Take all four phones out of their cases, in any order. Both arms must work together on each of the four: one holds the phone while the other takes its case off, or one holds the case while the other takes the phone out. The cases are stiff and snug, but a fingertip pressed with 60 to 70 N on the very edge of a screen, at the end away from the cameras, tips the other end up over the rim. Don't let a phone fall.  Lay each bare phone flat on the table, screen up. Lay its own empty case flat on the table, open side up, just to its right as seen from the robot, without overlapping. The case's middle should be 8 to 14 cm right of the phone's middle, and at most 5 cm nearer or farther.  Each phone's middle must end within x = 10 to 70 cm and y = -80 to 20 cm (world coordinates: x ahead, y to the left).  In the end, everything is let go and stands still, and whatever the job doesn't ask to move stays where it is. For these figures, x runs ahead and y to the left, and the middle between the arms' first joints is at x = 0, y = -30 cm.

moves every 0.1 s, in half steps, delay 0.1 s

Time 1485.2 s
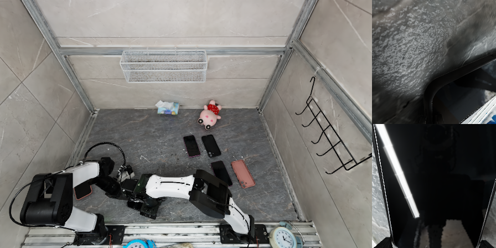C550 R467715307501600499529501596072 L433717316553581477578442476007

R512532497498500492500 L490548503508508514493
R511532496499500491500 L490548503508508514493
R511532496499498491500 L490548503508508514493
R511530496498500492500 L490548503508508514493
R512530497498500492500 L490548503508508514493
R512532497498500492500 L490548503508508514493
R512532497498500492500 L490548503508508514493
R512532497498500492500 L490548503508508514494
R512532497498500492500 L490548503508508514494
R511532496498500492500 L490548503508508514494
R511530496498500492500 L490548503508506514494
R512532497498500492500 L490548503506506515494
R512532497498500492500 L490548503506508515494
R512532497499500491500 L490548503506508515494
R511532496499498491500 L490548503508508514494
R512532497498500492500 L490548503508508514494
R512532497498500492500 L490548503508508514495
R512532497498500492500 L490548503508508514495
R511532496498500492500 L490548503508508514495
R512532497498500492500 L490548503508508514495
R512532497498500492500 L490550503506508515495
R512532497498500492500 L490548503506508515495
R511532496498498492500 L490550503508508514495
R511532496498498492500 L490550503508508514496
R511532496499500491500 L490550503508508514496
R512532497499500491500 L490550503508508514496
R512532497498500492500 L492550502506506515496
R512532497498500492500 L492550502506506515496
R512532497498500492500 L494558501509508516496
R511530496498500492500 L492562502511508519496
R512528497498500492500 L490566503513510522496
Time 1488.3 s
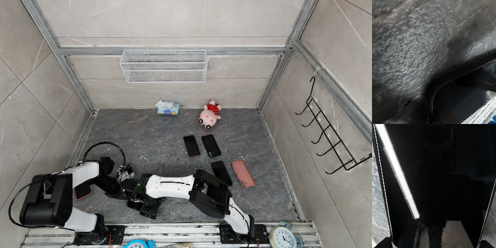C550 R467715307501600499529501596072 L433717316553582477578442476005

R512526497498500492500 L489568504513510527496
R512526497498500492500 L489572504515510530496
R511524496498500492500 L487574505516510532497
R511522496498498492500 L487574505515508530497
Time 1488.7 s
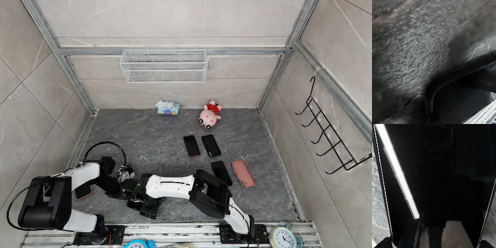C550 R467715307501600499529501596072 L433716316549584478581446475005

R511522496498500492500 L484574505515506530497
R511522498498500492500 L484572505515506526497
R510520497498500492500 L484572505514508524497
R510520497499500494494 L484570505512508521497
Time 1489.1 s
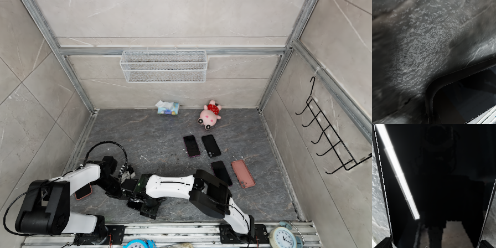C550 R467715307501600499529501596072 L433716316545587480583451474004

R508520498499498494494 L484570505512508521497
R509520499499500494495 L484568505512508521498
R508520498499500494505 L484568505512508521498
R508522498499500494500 L482568506512508521498
R508522498499500494500 L482566506511508519498
R508522498499500494500 L482566506511508519498
R510522497498500492500 L482564506509508520498
R510524497498500492500 L482554506508506518498
R511524498498500492500 L482544506508506518498
R508524498499500494500 L483532503506504518498
R508524498499500494500 L480528505505504516498
R508524498499500494500 L482520501502504515498
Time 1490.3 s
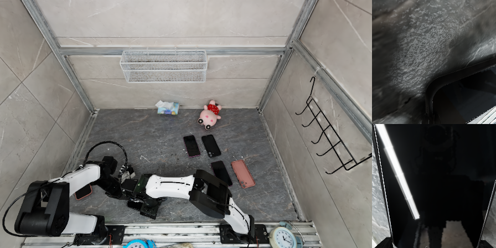C550 R467715307501600499529500596071 L433716316545587480583451474003

R510524497498500492500 L484514496496502514498
R511524498498500492500 L484516496496502514499
R510524497498500492500 L482516497499502514500
R510526497499500494500 L482516497499502514500
R510526497499500494500 L482516497499502514500
R500500500500500500500 L500500500500500500500
R500500500
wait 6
L500502500500500500514
L500502500500500500512
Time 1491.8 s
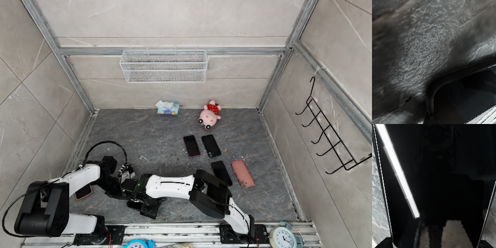C550 R467715307501600499529500596071 L433716316545587480583451474003

L500502500500500500509
hold
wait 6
L497488502503500505500
L493474504506498510500
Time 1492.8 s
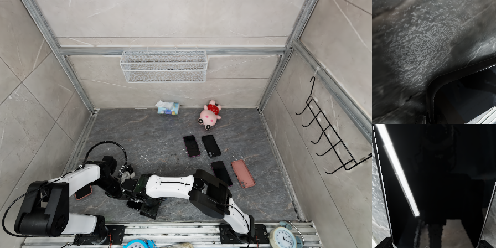C550 R467715307502600499529500596071 L433716316545587480583451474013

L483464510509496516500
L470456520512494521500
L474466522491454524500
L479480515468414525500
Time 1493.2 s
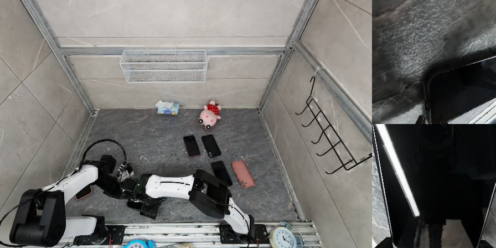C550 R467715307502600499529500596071 L431711317540590484586457474013

L485490506451380527540
L488492507443364526540
L489492509442354527540
L490492511440350528540
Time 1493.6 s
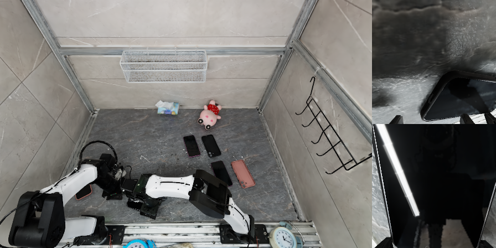C550 R467715307502600499529501596071 L431711316539590483590466527056

L493490511441346525531
L498488513442346524511
L508494509458386520500
L516496507476428514500
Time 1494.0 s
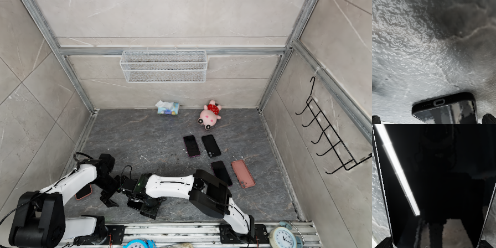C550 R467715307502600498530501595071 L431711317539591484546496589091

L520500507491460508500
L515500505497476506500
L513502502500484504500
L513502502499488503500
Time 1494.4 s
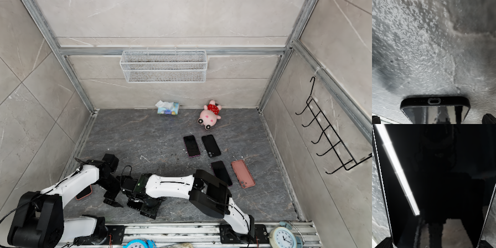C550 R467715307502600499529501596071 L434711316538591485534501594091

L514504501501490502500
L514504501501492502500
L512502500501492502500
L507498505503492501500
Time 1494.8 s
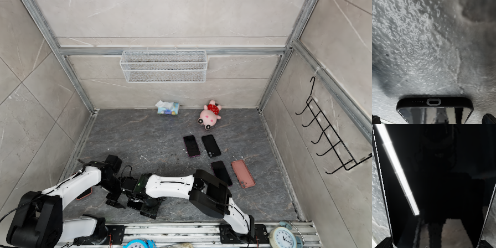C550 R467715307502600499529501596071 L436713316538591485533502594091

L503496505503492501500
L501496506503494501500
L500496504
L499496503
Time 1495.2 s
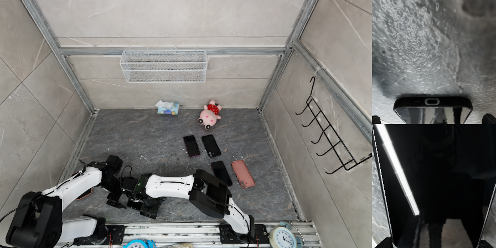C550 R467715307502600499529501596071 L437713316538591486532502595091

L499496503
hold
hold
hold
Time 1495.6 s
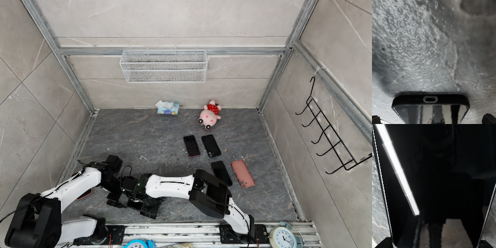C550 R467715307502600499529501596071 L437712316538591487530501595091

hold
L503508498
L507512496
L510516497
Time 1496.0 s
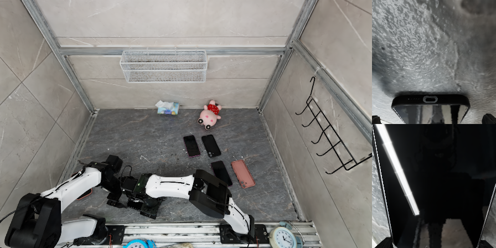C550 R467715307502600499529501596071 L437712316538591487531501595091

L506512499
L505514501
L505516501
L505516501
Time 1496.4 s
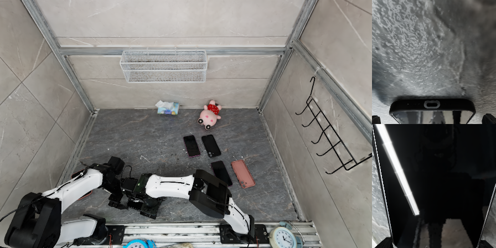C550 R467715307502600499529501596071 L438714315538591487531501595091

L504514502
L501512502
L501510502
L500508500
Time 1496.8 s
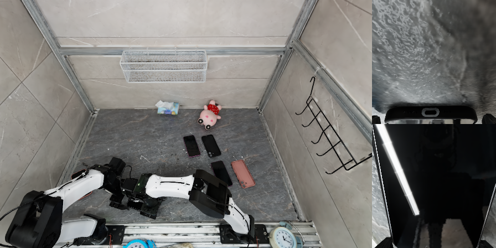C550 R467715307502600499529501596071 L439716315538592487530500595091

L500506500
L500506500
L499506498
L499504498
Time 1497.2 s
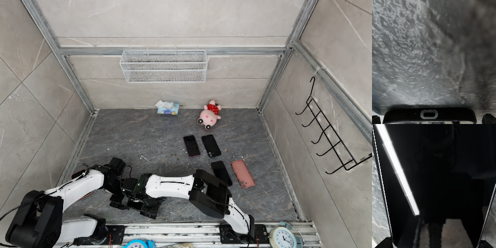C550 R467715307502600499529501596071 L439716316538592488530500595091

L499504498
hold
hold
hold
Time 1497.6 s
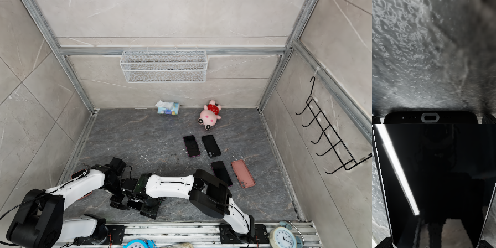C550 R467715307502600499529501596071 L439717316538592487530501595091

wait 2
L500500500500500500495
L500500500500500500495
L500500500500500500495
L500500500500500500495
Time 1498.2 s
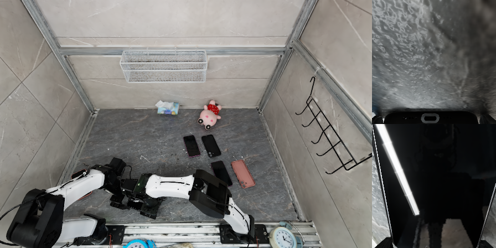C550 R467715307502600499529501596071 L439717316538592487530501595086

L500500500500500500495
L500500500500500500495
L500500500500500500495
L500500500500500500495
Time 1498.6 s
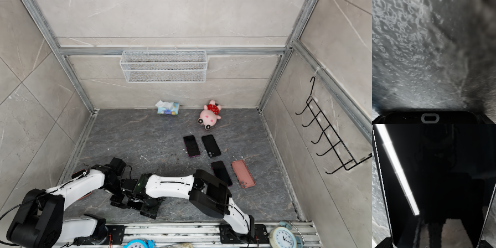C550 R467715307502600499529501596071 L439717316538592487530501595080

L500500500500500500495
L500500500500500500495
L500500500500500500495
L500500500500500500495
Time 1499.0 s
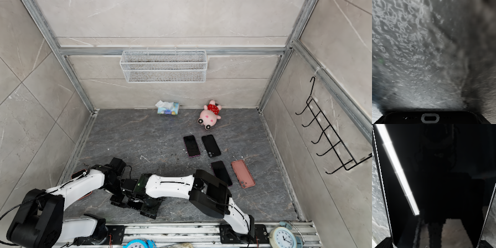C550 R467715307502600499529501596071 L439717316538592487530501595075

L500500500500500500495
L500500500500500500509
hold
hold
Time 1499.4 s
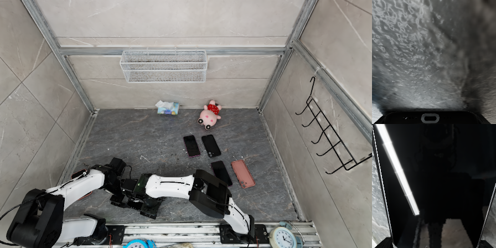C550 R467715307502600499529501596071 L439717316538592487530501595075

hold
L500500500500500500490
hold
hold
hold
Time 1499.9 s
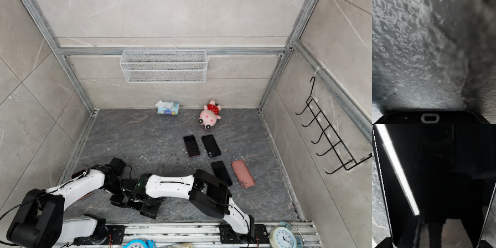C550 R467715307502600499529501596071 L439717316538592487530501595075

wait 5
L496504500500500504490
L488508500501500509490
L488508500500500507490
L484512500502502511490
L481516499501502513490
L481516499501502513490
L477520500503502517490
L472524500502502520490
L471524498502502520490
L471524498502502520490
L471524498502502520490
L470524497500502521490
L471524498502502520490
L470524497502502520490
L471524498502502520490
L470524497500502521490
L470524497500502521490
R500496500 L470524497500502521490
R500492500 L471524498502502520490
R500490500 L471522498502502520490
R500486500 L470524497502502520490
R500482500 L470524497500502521490
R500478500 L471524498500502521490
R500474500 L471524498502502520490
R500470500 L471522498502502520490
R500468500 L471522498502502520490
R500464500 L470524497500502521490
R500460500 L470524497502502520490
R500458500 L471524498502502520490
R500458500 L470524497500502521490
R500458500 L470524497500502521490
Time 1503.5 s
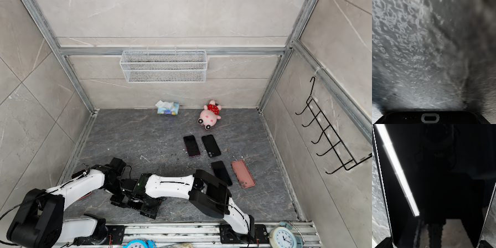C550 R467715307502600499529501596071 L439717316538592487530501595074

R498458501 L470524497502502520490
R498458501 L471524498502502520490
R497462502 L470524497500502521490
R500472500 L470524497500502521490
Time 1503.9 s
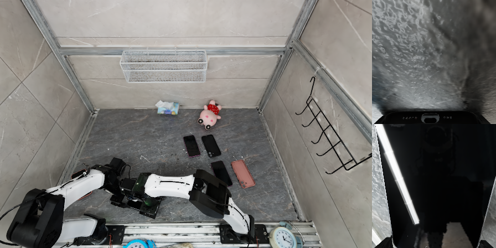C550 R467713307503600499529500596071 L439717316538592487530501595074

R502482499 L470524497500502521490
R502486499 L471524498502502520490
R500486500 L471522498502502520490
R502492499 L471522498502502520490
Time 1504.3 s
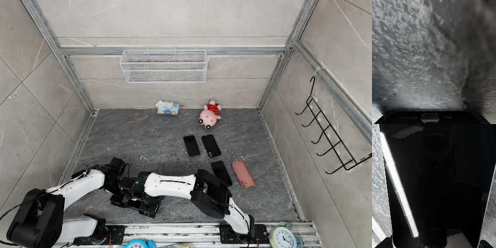C550 R466711307503600499529500596071 L439717316538592487530501595074

L470524497500502521490
R503504498 L471524498500502521490
R503506498 L471522498502502520490
R503506498 L471522498502502520490
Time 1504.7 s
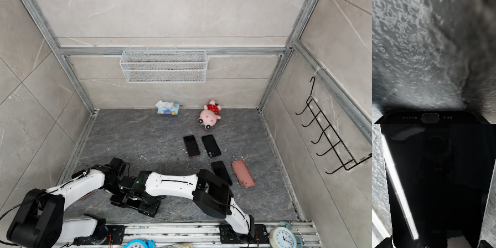C550 R466709307501600500529500596071 L439717316538592487530501595074

R503506498 L471522498502502520490
R503506498 L470524497500502521490
R502506496 L470524497500502521490
R502506496 L470524497502502520490
R503506498 L471524498502502520490
R503506498 L471524498502502520490
R503506498 L470524497500502521490
R502504499 L470524497500502521490
L471522498502502520490
L471524498502502520490
L478518499502502515490
L486512499502502511490
L493506500501502506490
L498500501501500502490
L499500503501500502519
L498502504501500502519
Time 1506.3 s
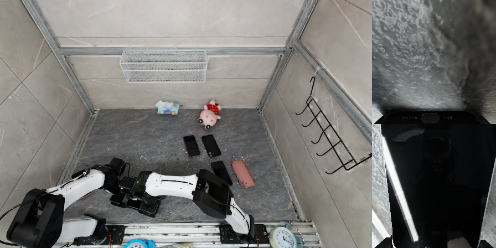C550 R466710307502600499529500596071 L439717316538592487530501595076

L497502502501500502513
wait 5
L490478503
L485456506
L476436507502502503500
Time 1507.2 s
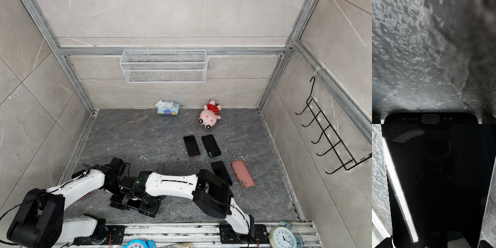C550 R466710307502600499529500596071 L438716315538592487530501595091

L472424512505504504500
R504500500502500503500 L454432501511514510500
R510500497502500508500 L437444491515520514500
R512498497504500511500 L422452485520528523500
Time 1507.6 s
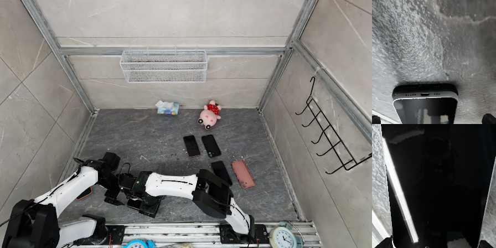C550 R467712307502600499529500596071 L432706318534594492532496595091

R508482498506500518500 L416456487524532525500
R509472507506502518500 L413456490526538529500
R504472514506504518500 L411456494527540530500
R493472539506512518500 L411458494526542533500
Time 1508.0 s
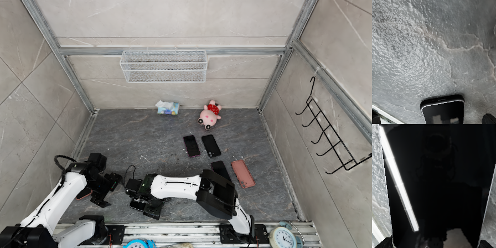C550 R470713306500600500529500596071 L421702317524597501542489590091

R484474560505518516500 L410460497527544535500
R480474581505524513500 L407470499527544538500
R476474590507526512500 L403478501525544539500
R473480588506526510500 L401486505523546540500
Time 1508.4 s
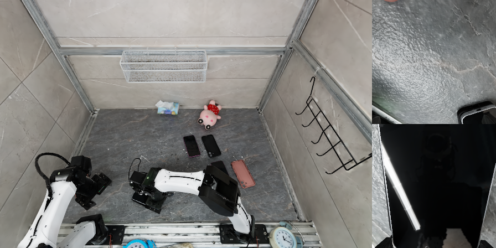C550 R470711316495600501539502592071 L406697315508599512558485580091

R481492583505526504500 L400496507524546541500
R490496554503518501500 L430500511518540531500
R491494556503518501500 L429500514517540534500
R491492563504520502500 L419494520520542539500
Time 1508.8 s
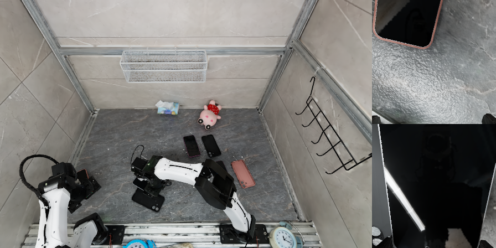C550 R469711326494600501550502587071 L394698313496598520572488569091

R487488554505516504500 L432494519518532531500
R489492564505520504500 L425492523520534535500
R492494570504522502500 L418490527520538539500
R488494558504516502500 L429490525519530533500
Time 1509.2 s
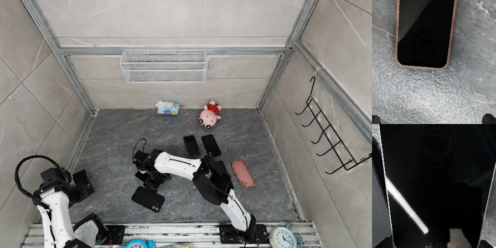C550 R468711333494600502556502583071 L385700313488596525579494561091

R491496561505518501500 L453486527517524525500
R495496554504518500500 L474482531516520519500
R491496556505516501500 L483484526514514513500
R493498551505516501500 L485484522512510509500
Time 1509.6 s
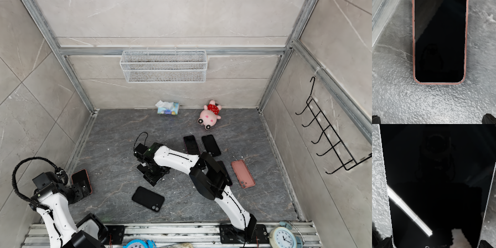C550 R466712342494600502564502577071 L380700313482594529584499554091

R497500546505514501500 L487484521511506507500
R497500539505512501500 L487486517510504508500
R494498534505508501500 L491488512507500505500
R495494526505506501500 L493492509
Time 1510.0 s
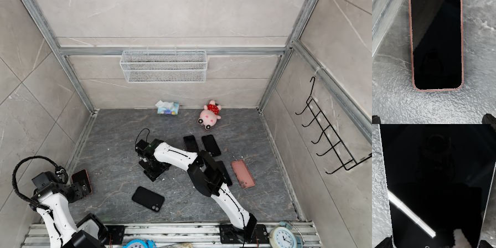C550 R466714347495600503568502573071 L378699315481592533586499551091

R494496525505506501500 L498494504
R494500522505504501500 L498496501
R496504521505504501500 L498496501
R497506518505504501500
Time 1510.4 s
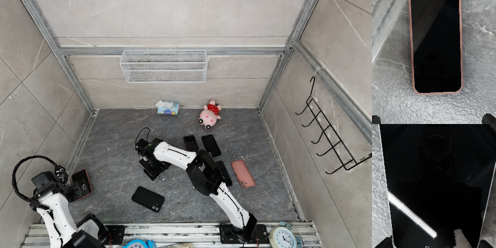C550 R466715348495600503570502572071 L378699316480592534586499551091

R497506518505504501500
R497506515505502501500 L498496501
R497504515 L498496501
R499504514 L498496501
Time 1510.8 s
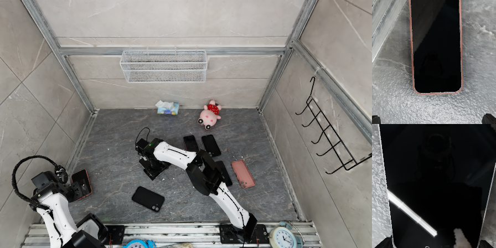C550 R465715349494600503570502571071 L378699316480592534586499551091

R499504514 L497496499
R499504514
R500504512
R501502509
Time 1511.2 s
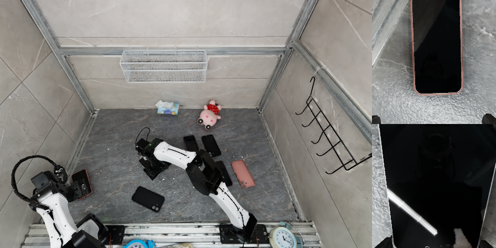C550 R465716350494600504570501571071 L378699316480592535586499552091

R500500504
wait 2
R501502502
R501504502
hold
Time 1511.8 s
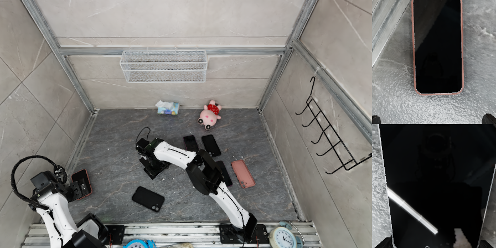C550 R465716350494600505570501571071 L378699316480592535585499552091

hold
R502504499500500500516
R501504497500500500516
R502504496499500498510
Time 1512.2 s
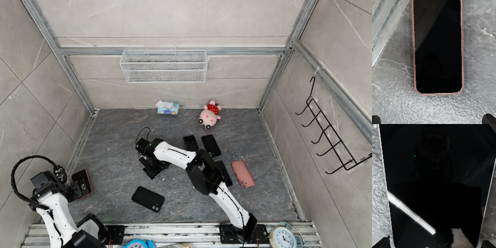C550 R465716351493600506570500571085 L378698316480592535585499552091

R503500494
R503500494
R502500496
R502468492
R502436487498498501500
R497426463501490506506
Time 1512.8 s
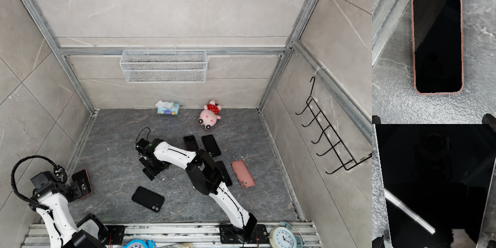C550 R466715350495600505570500571085 L378699316480592534585499552091

R492424440503482512506
R493430432504480514500
R481432423508474521500
R472442424510470524500
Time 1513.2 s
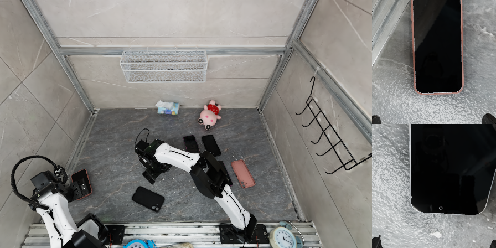C550 R467709342494600505565500576090 L378699316480592534585499552091

R474450416511468526500
R470456441509476523500
R468456442510476524500
R466454439511474526500
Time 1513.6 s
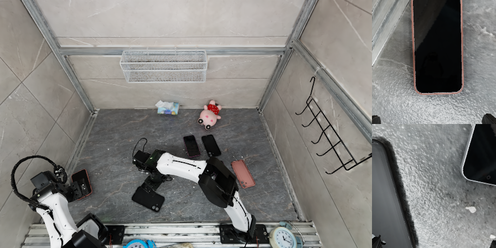C550 R466706330487599507555501583090 L378699316480592534585499552091

R475456426511472526500
R473454437510474524500
R468454449510478524500
R470458460509482523500
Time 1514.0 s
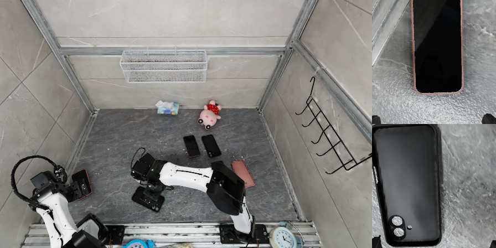C550 R465703319481598508545502590090 L378699316480592535585499552091

R477464460509484520500
R480464461508484518500
R479464468508486518500
R480464477508488518500
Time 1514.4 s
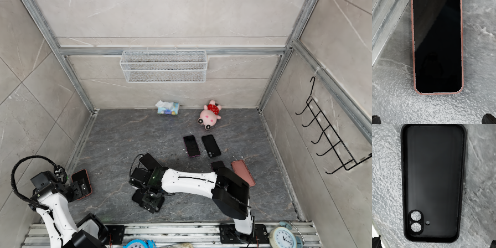C550 R465703313477597508539502592090 L378699316480592535585499552091

R481466483507490517500
R481466483507490517500
R480466482507490517500
R483466480506490515500
